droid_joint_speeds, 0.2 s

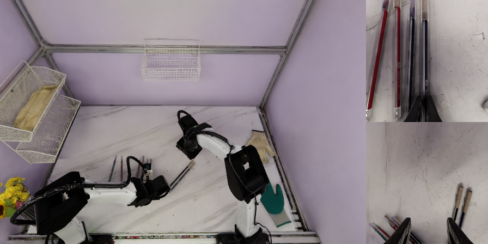R joints 27 111 84 -45 -4 69, 370 -84 82, 22 21 -95, -61 -74 -30, 46. L joints -61 97 46 -25 -28 -59, 219 78 15, 49 5 -87, 4 -100 -3, 5. Camera -117 -57 906, 63 -2 -78, -1 -100 1

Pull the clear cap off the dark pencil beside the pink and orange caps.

[0.00, 0.00, 0.00, 0.00, 0.00, 0.00, 0.50, 0.06, -0.24, 0.01, 0.03, 0.14, 0.52, 1.00]
